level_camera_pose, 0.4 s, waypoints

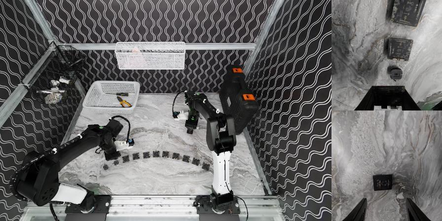R 152 817 542, -1 100 3, 26 -3 97, 56. L -271 804 346, -1 100 4, 40 4 -92, 37. Camera 879, 0 78 63, 100 0 0
R538704385499600503526497597056 L432701336499600504540504408037

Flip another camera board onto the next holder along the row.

R539706384501600498526502597057 L430703332497600499540500409032
